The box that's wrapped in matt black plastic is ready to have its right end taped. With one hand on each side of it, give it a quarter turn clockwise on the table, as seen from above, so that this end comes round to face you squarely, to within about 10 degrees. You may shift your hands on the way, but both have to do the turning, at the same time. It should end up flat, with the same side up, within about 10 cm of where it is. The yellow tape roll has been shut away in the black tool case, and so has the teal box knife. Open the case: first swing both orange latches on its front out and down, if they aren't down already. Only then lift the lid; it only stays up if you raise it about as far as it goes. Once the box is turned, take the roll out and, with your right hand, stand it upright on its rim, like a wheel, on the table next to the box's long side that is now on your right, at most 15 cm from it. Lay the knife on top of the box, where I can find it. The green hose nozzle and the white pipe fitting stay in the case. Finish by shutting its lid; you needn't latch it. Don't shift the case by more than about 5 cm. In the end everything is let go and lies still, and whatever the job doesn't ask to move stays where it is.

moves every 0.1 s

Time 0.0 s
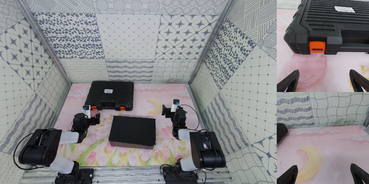C551 R557693381492530595600505507087 L418710370507551586600491497088

R491498496492494496485 L506478492498502502491
R483496492484488491485 L512456485496503503492
R475491490479482488477 L517436478495504505487
R469489488476478486484 L520431476493505506491
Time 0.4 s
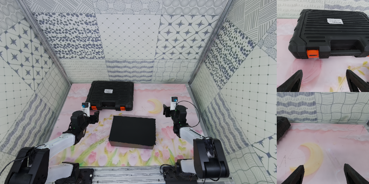C551 R554689380487540591599499515062 L422693367510548587599492493074

R467502482471477485477 L524457461484506510483
R467513476466476484484 L527483447476507513487
R469515472465476484480 L532506435472509516482
R470513471466476484487 L531515431473508517488
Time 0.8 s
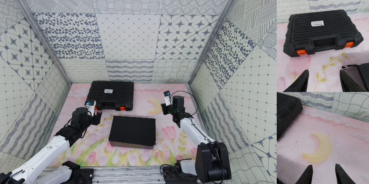C551 R545686378477564574593491537034 L437681354516561578598500480051

R470515470466476484484 L529518431475507518482
R471515468466476484490 L526516433477506519488
R473513467466477484488 L524511437480504518483
R475510467467477484493 L523510440481503518488
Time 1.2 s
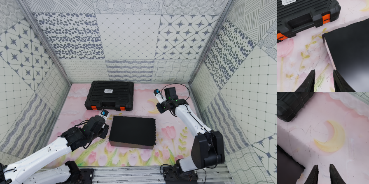C551 R536687374475583550582491556018 L451684336517577561593508464031

R477509466467477483492 L522510440482503518482
R479509466468478483495 L522508441483503518488
R481508465467478482495 L523506442484503518487
R482507464467478482500 L524505443484503517493
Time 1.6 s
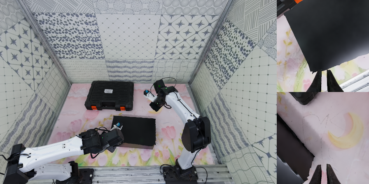C551 R526688370480596521567497574008 L465687317510589544586515450009

R484505463467478482500 L510503462489500513500
R485504461467477482500 L496501480493497508500
R495502465474484486500 L487498494497495505500
R504501469481490490500 L489496498498496503500
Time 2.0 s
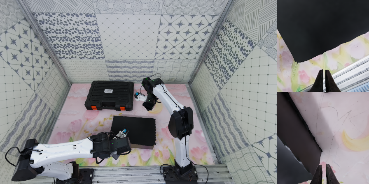C551 R518690365494600493550509586005 L470689307502593536583518447003

R511498473487495493500 L493495499499497502500
R509496481492497495500 L494495499
R506496487494497497500 L495496500
R504497489495498498500 L496497500
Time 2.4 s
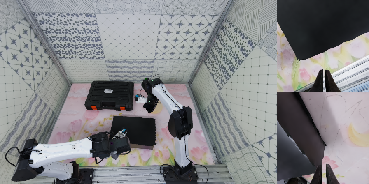C551 R520690361498599487548512587005 L468688307500594535584519449003

R503497491496498498500 L498498500
R502499494497499499500
R501500496
hold
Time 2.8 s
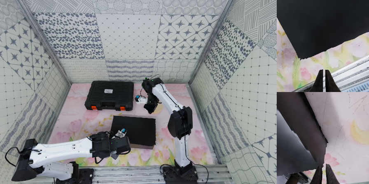C551 R521689360499599485548514587005 L468688307500594535584519449003

hold
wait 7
R498514500498500500500 L499512502
R497526500496500501500 L497525503
R495535499495500501500 L495536505
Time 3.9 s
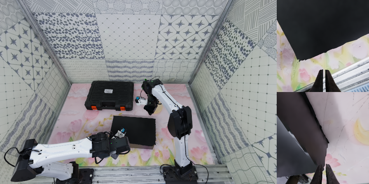C551 R521694358500598481548517586005 L467691307500594535585519450003

R493537499495500502500 L495540506
R493527495497500503500 L501530511
R492516491500500503500 L505520516501503498500
R498506485501498505500 L504512518500505497500
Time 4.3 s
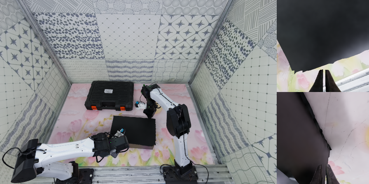C551 R521704357501597477548520586005 L466698311500594535585518451003

R504498477501497506500 L499511518499508497500
R510491466500495508500 L496510519499510497500
R514489460498494510500 L497506524501512494500
R515489458499493512500 L500504529501514493500
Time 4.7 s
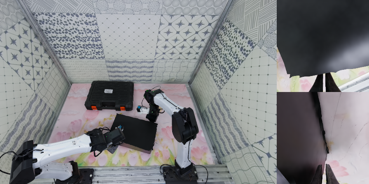C551 R525705348498598479542520589005 L462700316505595531583513446003

R515490458499492513500 L504503531500515491500
R513490456501491514500 L510502534500517490500
R511491456502490515500 L514502536499519489500
R507491453504489515500 L520502537498520489500
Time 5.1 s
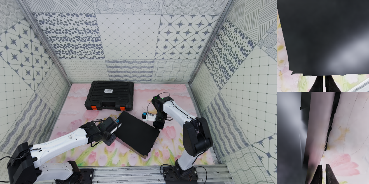C551 R532704335490598481533522592005 L459701325513596525578505438003

R503491452505488515500 L526501539498521489500
R499493465503491513500 L528499531500517490500
R495493466503491513500 L532496531500517489500
R492495463504491513500 L534495533499517488500
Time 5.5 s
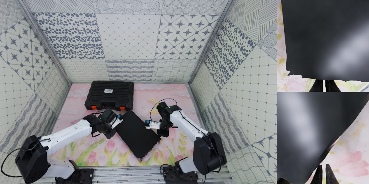C551 R535703326484598485524518595005 L460702332518597518572500430003

R489496455505491513500 L539495537498517488500
R485494455505490513500 L539496535498517488500
R484494467504492511500 L534498524498515490500
R484496474503494510500 L530500517497513491500
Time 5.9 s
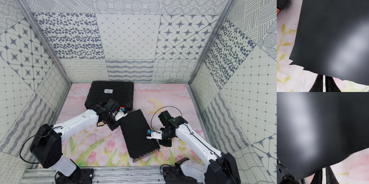C551 R534703313478597491512511599005 L467701344525596511563492423003

R484496479503496509500 L528500512497511492500
R484496480503497508500 L528501511497510492500
R484496484502498508500 L526502509497510493500
R486496488502500507500 L524502507496509493500
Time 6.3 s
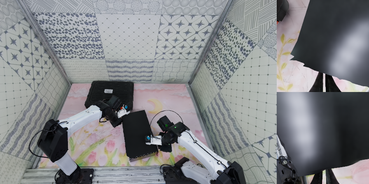C551 R532703307476597493506508599005 L471701347527596507558490419003

R486496491502501507500 L523503506496508493500
R486496492502501507500 L523503505496507493500
R487496493503501507500 L522504504496507494500
R487496493503501507500 L522504504496507494500
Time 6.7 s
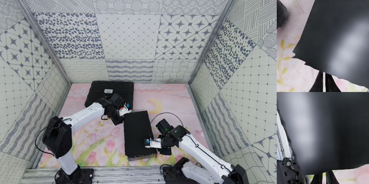C551 R531703303475597494504507600005 L473700350528596504555487418003

R488496497502501506500 L520505502497507494500
R490495500502502506500 L518505500497506494500
R491496503501502505500 L516506499498505494500
R491496503501502505500 L515506499498504494500
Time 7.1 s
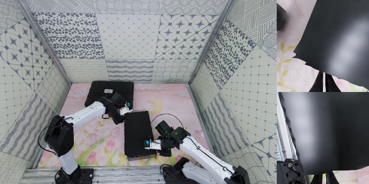C551 R530703302475597495504506600005 L474700350529596503554487417003

R491496503502502505500 L515506499498504494500
R491496503502502505500 L515506499498504494500
R492496503502501505500 L515505499498504495500
R492496504502501505500 L514504499498504495500
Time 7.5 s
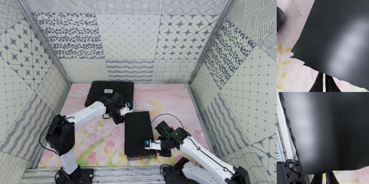C551 R530703302474596495505506600005 L475701350530595502553485416003

R493496504502500505500 L512501499499503496500
R493497504501500504500 L509499498500502496500
R494497504501500503500 L506498498500501497500
R495497504501500503500 L505498498
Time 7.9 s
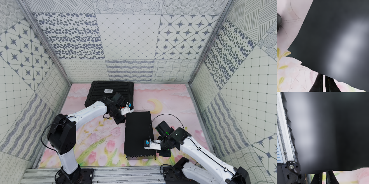C551 R529702302472596495505506600005 L477702351533595501551483416003

R496498504 L504498497
R497498504 L503499497
R498498503 L502499497
R498499503 L501499497
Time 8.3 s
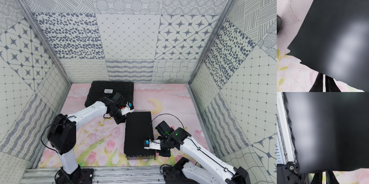C551 R528702302471596495504507600005 L478702351534594501551483416003

R499499503 L501500497
R499499503 L501500497
R512489506 L488495502500503501505
R525479510 L476490508501506503505
R528466523499504502500 L475494527503515507517
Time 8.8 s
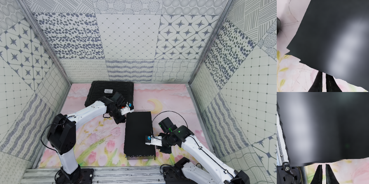C551 R530697309465594502510502599005 L477700352535594500546483413009

R529463524494505501500 L475500547506522512515
R521476519485510504508 L477512559507526516521
R514490514479515508508 L476520558507528518513
R508498510477520511512 L477522545505520517508
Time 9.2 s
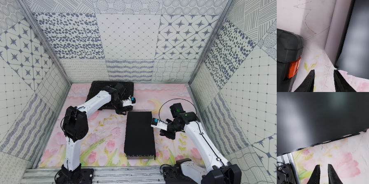C551 R534689324458591505524506597012 L477701368531595499527491404033

R504495510478523513508 L480520533503513515500
R500492514478526515512 L477515516501506512500
R499493518478528516508 L476510509500502511500
R499494520477530516512 L473508503499499511500
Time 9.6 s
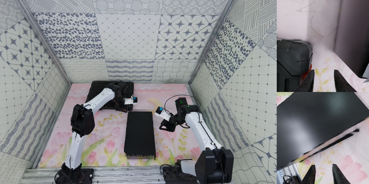C551 R535687334445583505544524586027 L479704376527596499514495401034

R498494522477531517508 L473506503499498510500
R498493523477531517512 L473508502499497511500
R498493525477532517508 L473508502498497511500
R498493527476532518512 L476508501498497510500
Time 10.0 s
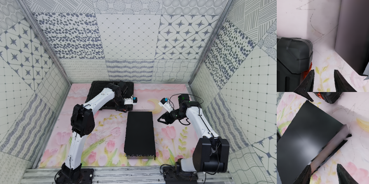C551 R534684348432572513562548562044 L477705376525597499514495401034

R499493528476533518508 L480506502499497508500
R500497516480524513500 L485504503500498506500
R500499504485515507500 L493501502501499503500
R500502495488507503500
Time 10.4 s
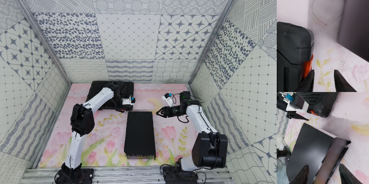C551 R533681356426564522566562543049 L473706376519598499516496401034

R501504491489504501500
R502505489490503499500
R502506489490502499500 L502500499
R502506489491501498500
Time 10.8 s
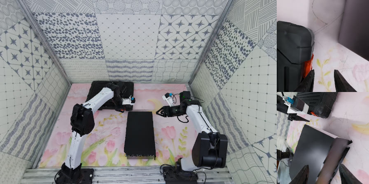C551 R533681356426563521566564539049 L472706377518598499516496401034

R502506490493501498500
R502506492494501498500
R502505494496500498500
R502504496 L501498500
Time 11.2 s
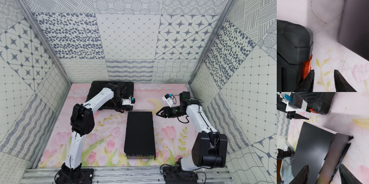C551 R533682354426565518567566535049 L472707376518598498516495401034

R502503498 L501497501
L501497501
L501497500
L501497500
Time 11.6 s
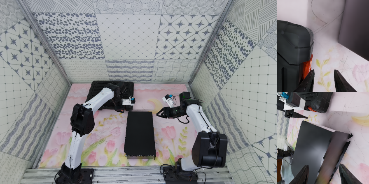C551 R534683354427566517567566534049 L472707376518598498516495401034

L501497500
L501497500
L501497500
L501497500
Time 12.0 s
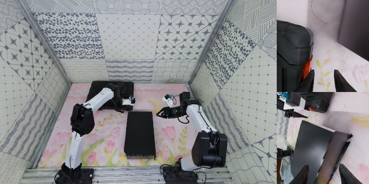C551 R534683354427566517567565535049 L472707376518598498516495401034

L500497500
L500497500
L500498500
L500498500
L500498500
L500498500
L500497504
L501496507
L502497511
L501501513
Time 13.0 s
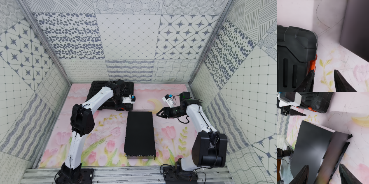C551 R534683354427566517567565535049 L474702379521598503516499401034

L499511511497500502500
L497521509495500503500
L496528504494501504500
L496528499494501503500
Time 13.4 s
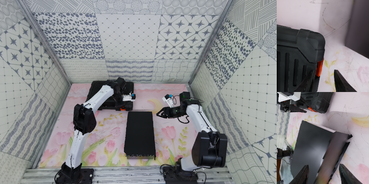C551 R534683354427566517567565535049 L474702382521598503517499401034

L497528496495501503500
L498530494496501502500
L497529486496501502500
L498521482
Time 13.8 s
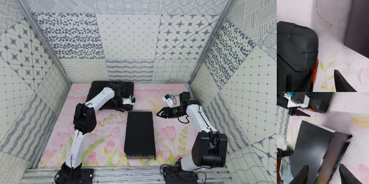C551 R534683354427566517567565535049 L473711379519598498517494402034

L501506483501497500500
L501496482500494500500
L501497482497493501500
L501500482495494502500
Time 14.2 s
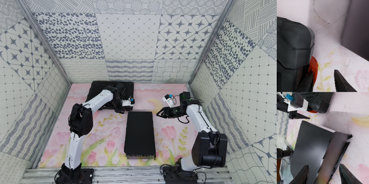C551 R534683354427566517567565535049 L472710376520598501520497402034

L501504483494495502500
L501506484494496502500
L501508483495497502500
L501508483495497502500
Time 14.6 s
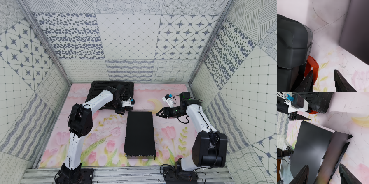C551 R534683354427566517567565535049 L473711375520598501524496403034

L500510484495498502500
L500511486494499502500
L500513487494500502500
L500516489495500502500
